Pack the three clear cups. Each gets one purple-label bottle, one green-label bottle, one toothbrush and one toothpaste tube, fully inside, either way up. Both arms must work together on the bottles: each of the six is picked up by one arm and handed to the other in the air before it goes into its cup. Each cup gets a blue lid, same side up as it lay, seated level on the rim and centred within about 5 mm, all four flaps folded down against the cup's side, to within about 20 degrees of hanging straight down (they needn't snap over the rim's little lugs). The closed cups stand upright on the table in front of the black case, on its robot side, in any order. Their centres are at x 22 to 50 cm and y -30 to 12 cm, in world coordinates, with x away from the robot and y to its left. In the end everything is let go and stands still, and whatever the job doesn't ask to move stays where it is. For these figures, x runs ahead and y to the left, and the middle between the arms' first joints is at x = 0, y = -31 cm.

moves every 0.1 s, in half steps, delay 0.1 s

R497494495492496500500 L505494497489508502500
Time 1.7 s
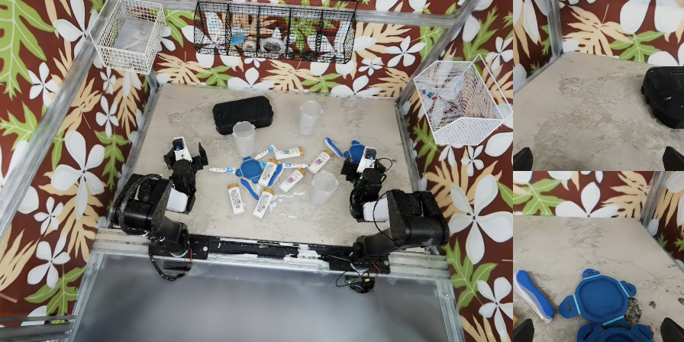C562 R599710377526525593596490475095 L436706386484518597598494518094

R492490490482490501500 L510488492481514504500
R489450484471482503500 L513448484468524508500
R485422481460476505500 L512426478453532511500
R472414468440472507500 L528428461430542515500
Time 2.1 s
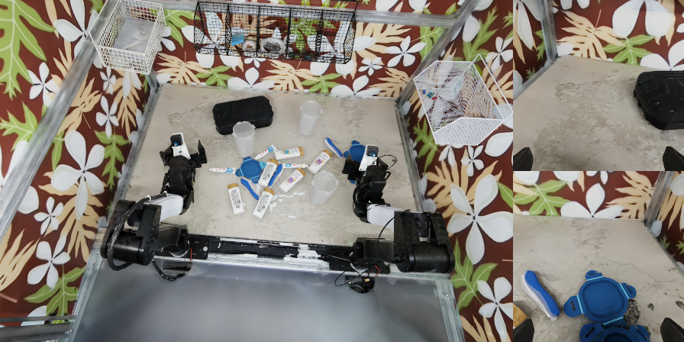C562 R599698376522527594598490481095 L437692386490518598599495511094

R452440452417466508500 L546458440406550521500
R425478435394460510500 L579486418386558523500
R408482417384456512500 L599486397375562523500
R399472409386456510500 L610484385377564523500
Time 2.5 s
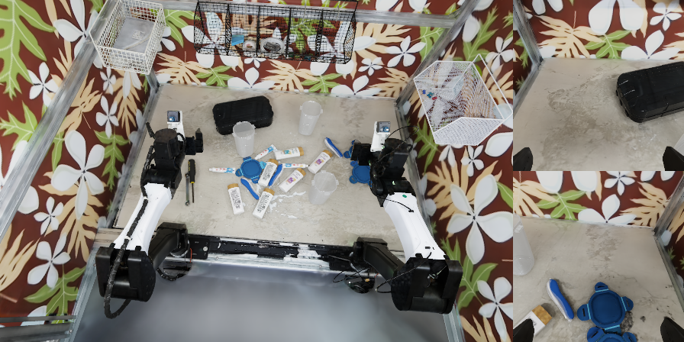C562 R594681376510547588599489494095 L442679384504541591600503495094

R392470404390456511500 L614482375382564522500
R415490412409466509500 L583496390404550520500
R444506422430476505500 L550512408428534517500
R473526432451488501500 L512530425451518513500
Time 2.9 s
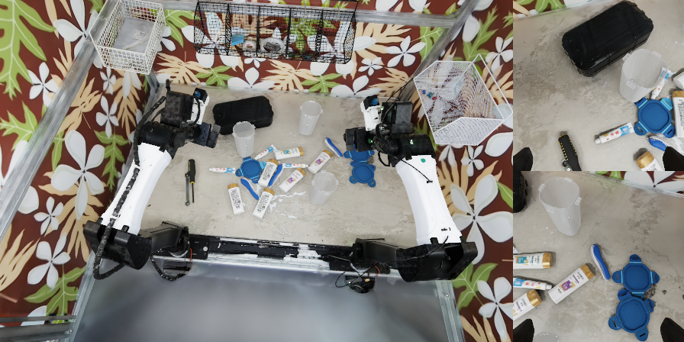C562 R579670371492579561598496518095 L461669375522579558593502463094

R486522448469492500500 L500522447470510508500
R491512464482494501500 L499510465483506505500
R494502478489496502500 L502500480491504502500
R492498486494496501500 L505494487
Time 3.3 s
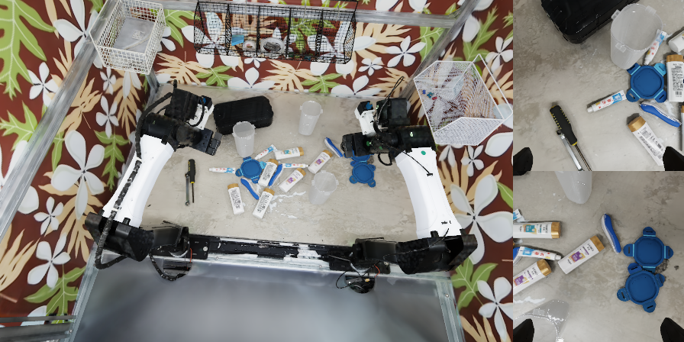C562 R578673366491586551598498520095 L460673370519586547592501461094

R494496491 L504494491
R495496493 L503494494
R495498495 L503498496
R496500497
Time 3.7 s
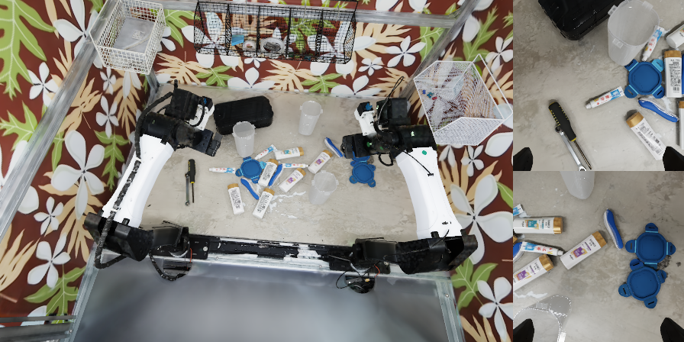C562 R578672365490586549598499521095 L460672369520586546592500460094

hold
hold
hold
L511506514508512491500
L523512529515524485500
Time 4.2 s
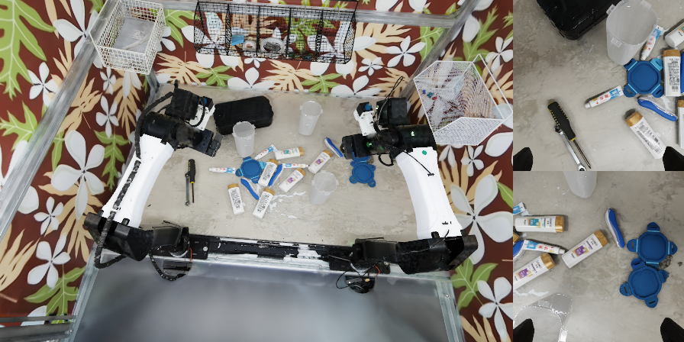C562 R577672365490587549598499522095 L461672368520586546591500459094

L531544549525542474500
L533568563533554468500
L540584577546566462500
L552582590559578457500
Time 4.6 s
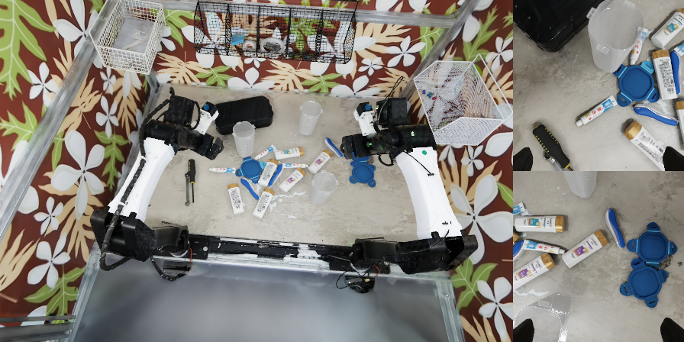C562 R577672365490587549598499522095 L463683373537581544583492445094

L557576593566578456500
L554566590571574459500
L542538569561556467500
L527518550550538475500
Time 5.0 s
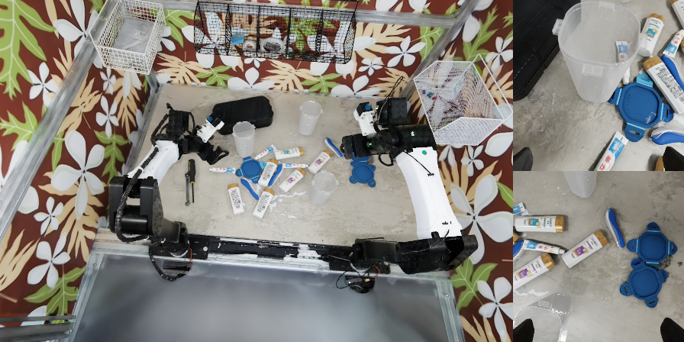C562 R577672365490587549598499522095 L470705386568561540556491418094

L515492529536522483500
L508488514525512488500
L502490502514508492500
L498498498507504495500
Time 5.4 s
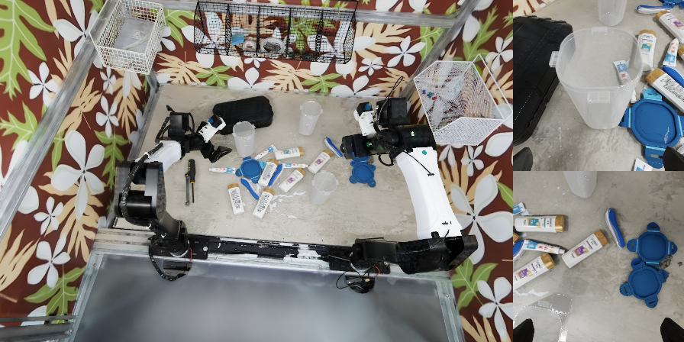C562 R577672365490587549598499522095 L472703390575551542549500413094

L497504495
L495504495
L497506495
L496504497
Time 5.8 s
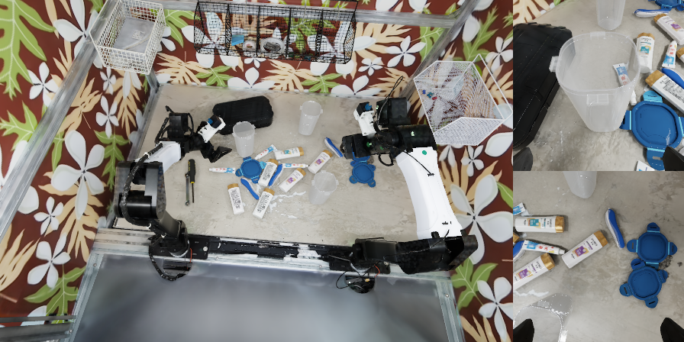C562 R577672365490586549598499522095 L472703390576550542548501412094

hold
hold
hold
hold
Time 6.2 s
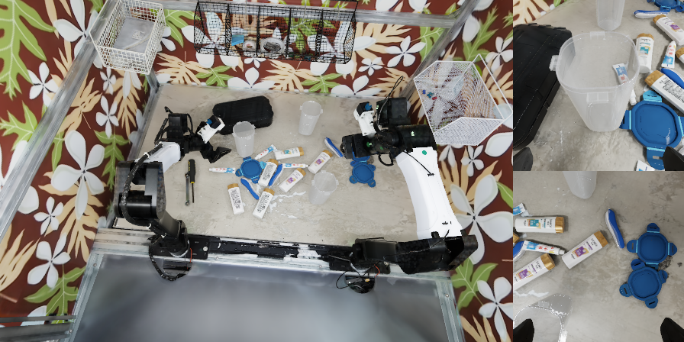C562 R577672365490586549598499522095 L472703389577549542548501412094

hold
L505502505
L509502508
L521504518
L532504526500502500500
L546504535
L554498545
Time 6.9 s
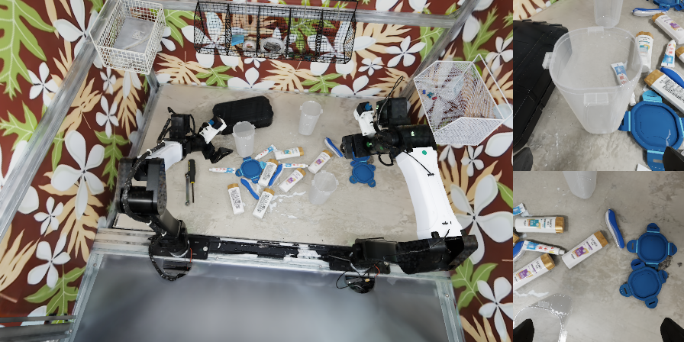C562 R577672365490586549598499522095 L475707391578549539546498411094

L558496550506496501500
L559496552508494502500
L552498549506494501500
L546496546506492501500
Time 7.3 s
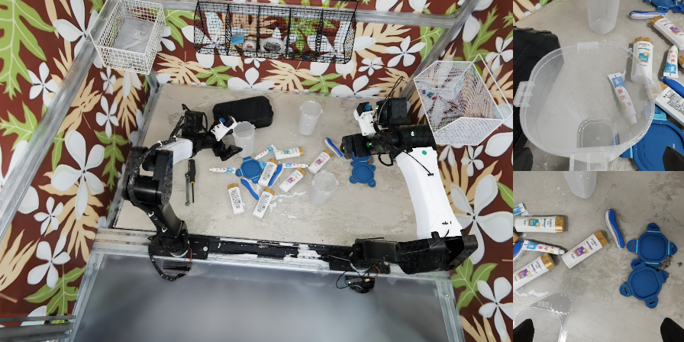C562 R577672365490586549598499522095 L485709395579549537543498410094

L531492539506492501500
L523488531506494501500
L515486525504494501495
L512486523504494503495
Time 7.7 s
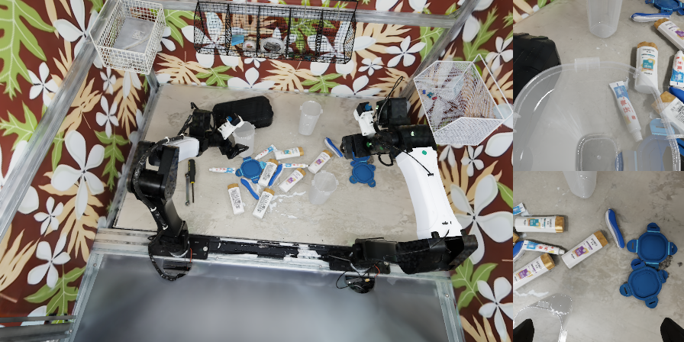C562 R577672365490586549598499522095 L488710397579549538544498410092

L509488518504496503494
L507490518504496503494
L507490516504496503494
L505492515504496503494
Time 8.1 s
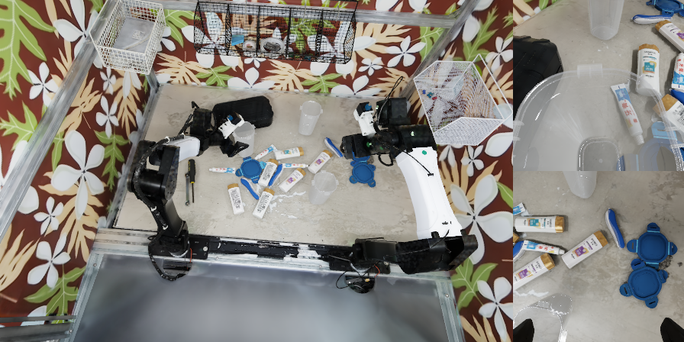C562 R577672365490586549598499522095 L488709398578549538544499410083

L506492511502496502494
L503498507500498502494
L500496502498498502494
L498492498496498501494
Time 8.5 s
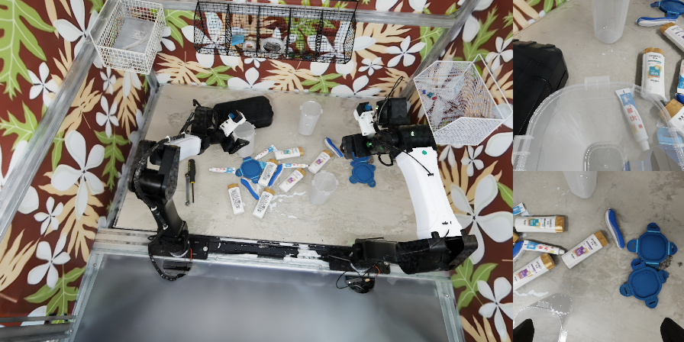C562 R577672365490586549598499522095 L489708399577549540545501411074

L497474495496498501494
L496454497496498499494
L477436502500486500495
L460422505507476497495
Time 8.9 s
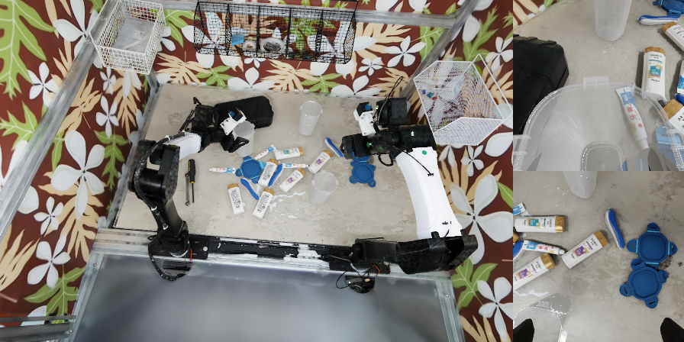C562 R577672365490586549598499522095 L489706400576552539547498412072

L422428503509454498507
L387448505507436497500
L363478504503424496500
L362488510503422496500
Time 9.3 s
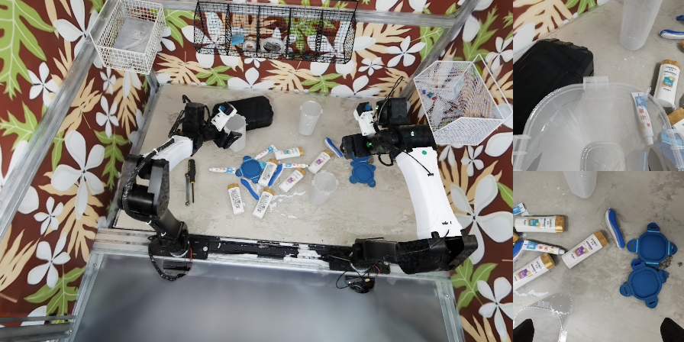C562 R577672365490586549598499522095 L476698399563551558568499427072

L379486513505430497500
L395480514507438497500
L416478514509450498500
L429480511508460500500
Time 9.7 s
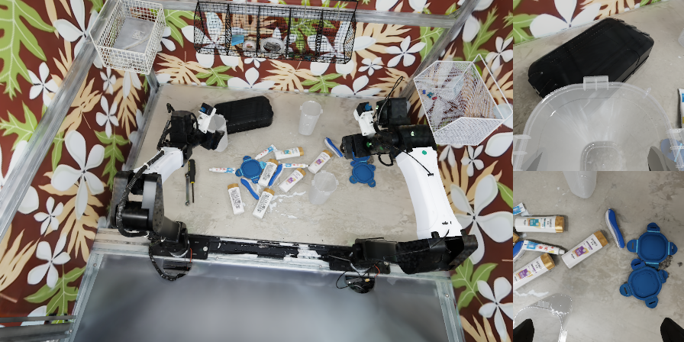C562 R577672365490586549598499522095 L460699401542552574588498452072

L444482507510468500500
L452482505510474500500
L463482503510480500500
L467482504513484498500
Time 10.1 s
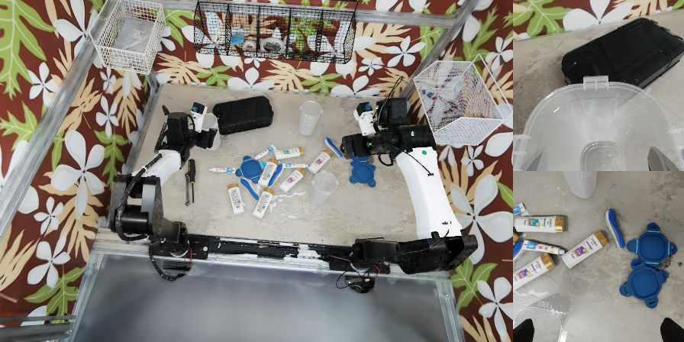C562 R577672365490586549598499522095 L455700402533553578593499462072

L475494503513488498500
L479506502513490498500
L485518503512494500500
L487530504510496500500
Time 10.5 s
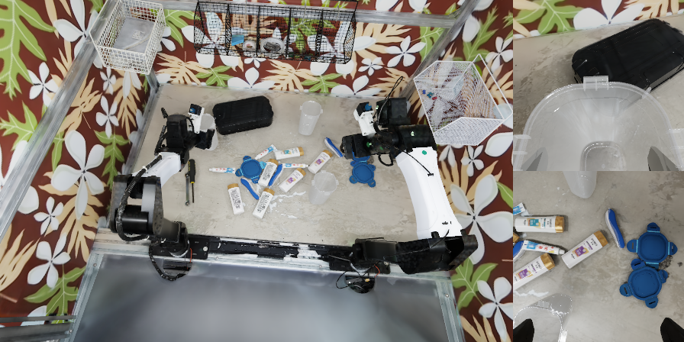C562 R577672365490586549598499522095 L453701402529551581594499467072

L487534504508496500500
L487530502508496500500
L487512504508496500500
L489502504508498502500
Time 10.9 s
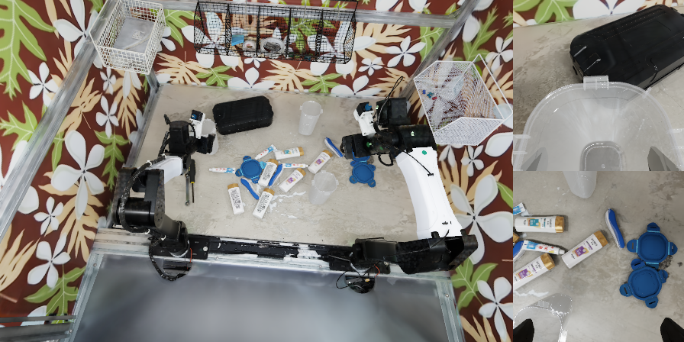C562 R577672365490586549598499522095 L452708402529551581594499467072

L488504500
L488502498
L489502496
L489502496
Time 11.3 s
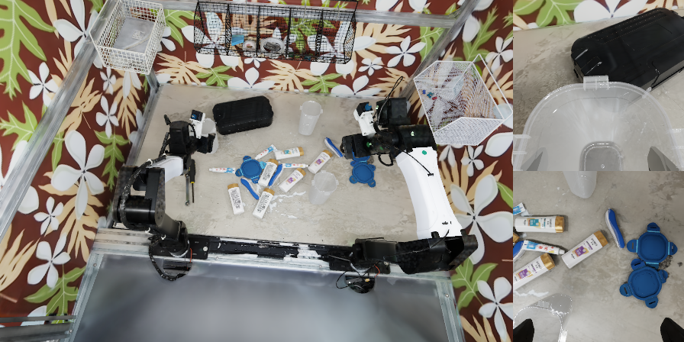C562 R577672365490586549598499522095 L452708403529550581594499467072

L489502496
L489502496
L491502496
L494502497
L497502495
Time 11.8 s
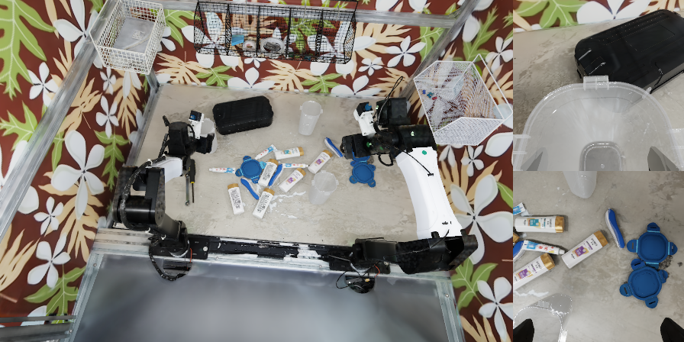C562 R577672365490586549598499522095 L451708403528549583595499468072

L499502496
L499502496
L499502496
L499502496
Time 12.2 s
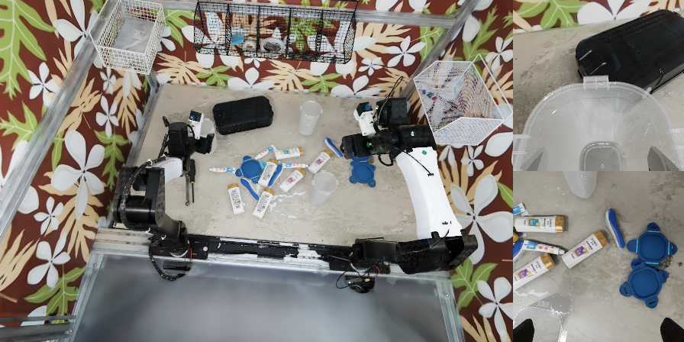C562 R577672365490586549598499522095 L451708402528549583595500468072

L499502496
hold
hold
hold
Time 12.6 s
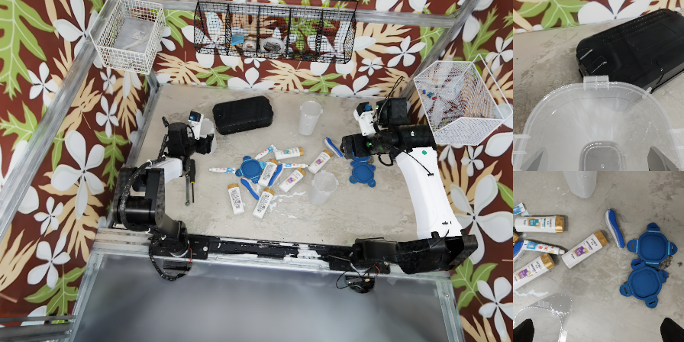C562 R577672365490586549598499522095 L451708402528549583595500468072

hold
L502502500498500498522
L502502500500500498522
L502500500500500498513
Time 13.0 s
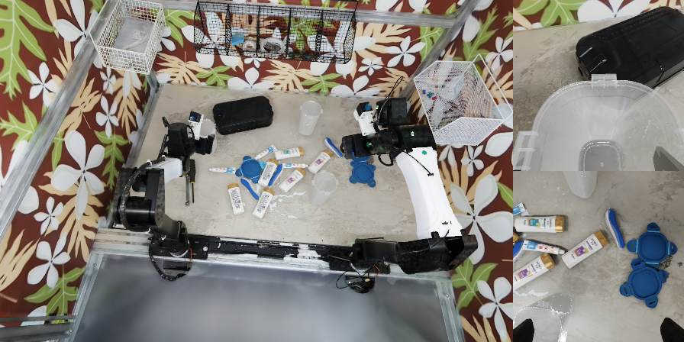C562 R577672365490586549598499522095 L451709402528550582595500468093

hold
L501494496
L499494485500502500500
L491490462
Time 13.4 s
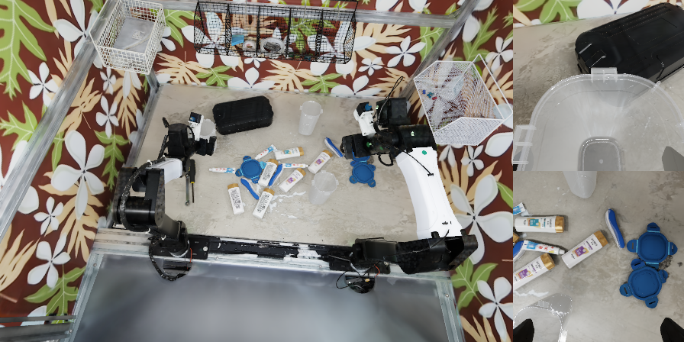C562 R577672365490586549598499522095 L451710400527551582595500468093

L484482444
L483484429496500497500
L484490424492498498500
L500502427482494497500
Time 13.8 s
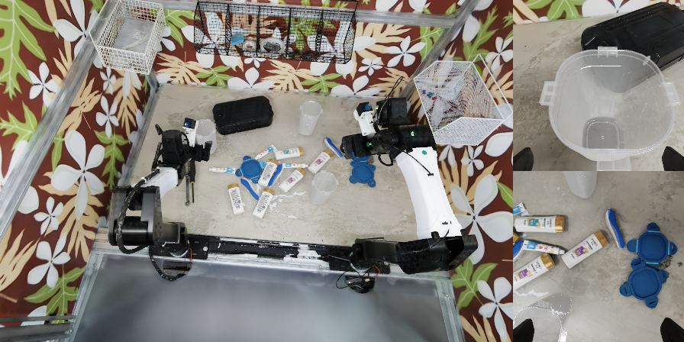C562 R577672365490586549598499522095 L447706391526550583596499471093

L510514427473490493500
L525526432463484493495
L534536431457478492495
L540538430452472493491
